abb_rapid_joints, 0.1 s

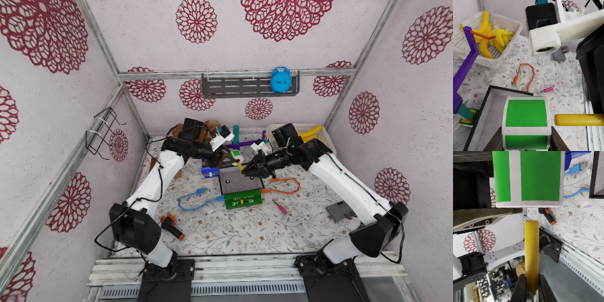R joints 30 89 93 -57 -49 50, 248 -5 319, -4 85 -53, -2 -53 -85, 11. L joints -19 93 93 -49 49 29, 327 49 312, 14 -86 -50, -95 -25 17, 40. Camera -121 67 881, 64 -1 -77, -3 -100 -2
T_ROB_R: MoveAbsJ [30.3,89.1,92.8,-56.7,-49.4,49.5], vmax, fine, tool0;
T_ROB_R: g_MoveTo 10.6;
T_ROB_L: MoveAbsJ [-19.4,93.2,93.2,-49.4,49.2,29.4], vmax, fine, tool0;
T_ROB_L: g_MoveTo 39.8;

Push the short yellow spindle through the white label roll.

T_ROB_R: MoveAbsJ [30.2,90.3,94.4,-57.8,-48.9,49.1], vmax, fine, tool0;
T_ROB_R: g_MoveTo 0.0;
T_ROB_L: g_MoveTo 0.0;
